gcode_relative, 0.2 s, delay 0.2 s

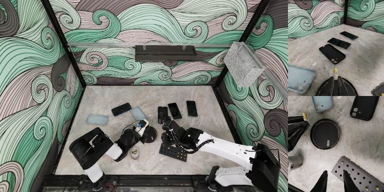R 212 -60 125, 42 30 -86, 28 -94 -19, 27. L 283 35 115, 71 -67 -22, -69 -73 -1, 9. Camera -135 62 908, 64 0 -77, 0 -100 0

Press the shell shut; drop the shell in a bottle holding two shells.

T1 G91 G1 X-9.2 Y-6.3 Z-14.4 A-1.9 B0.8 C-7.4 S28.0
T2 G91 G1 X0.0 Y0.0 Z0.0 A0.0 B0.0 C0.0 S6.8
